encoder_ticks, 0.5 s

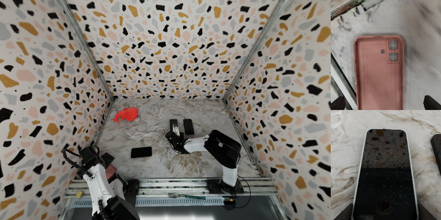R joints 52 116 53 13 39 35, 350 -29 18, 81 1 -59, 2 -100 2, 74. L joints 46 45 25 -50 -5 -16, 105 433 55, 17 30 -94, 89 -47 1, 93. Camera -54 61 794, 64 -2 -77, -1 -100 1
2638,3363,2652,2196,2495,2448,74,2566,2561,2330,1479,1990,1869,93

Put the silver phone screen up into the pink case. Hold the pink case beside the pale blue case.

2637,3354,2653,2191,2492,2442,94,2566,2561,2330,1479,1990,1869,94
